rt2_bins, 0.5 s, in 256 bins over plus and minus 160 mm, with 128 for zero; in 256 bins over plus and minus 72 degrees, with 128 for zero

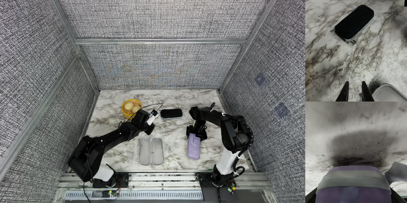R 248 -223 37, -25 6 -97, -26 -97 1, 82. L 309 64 125, 49 -50 -71, -71 -71 1, 19. Camera -125 60 905, 63 0 -77, 0 -100 -1

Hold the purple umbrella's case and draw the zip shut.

0 151 100 128 128 128 77 56 123 109 127 128 128 132 201
